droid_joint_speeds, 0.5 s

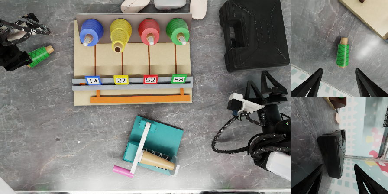R joints -22 108 22 72 -27 -90, 396 -374 76, 97 12 -22, 23 -6 97, 71. L joints 6 133 123 -73 6 62, 478 346 88, 13 -7 -99, -80 -59 -6, 76. Camera 278 -4 719, 10 -3 -99, 0 -100 3

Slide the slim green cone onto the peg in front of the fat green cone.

[0.00, 0.00, 0.00, 0.00, 0.00, 0.00, 0.22, 0.00, 0.00, -0.01, 0.01, -0.01, 0.00, 0.16]
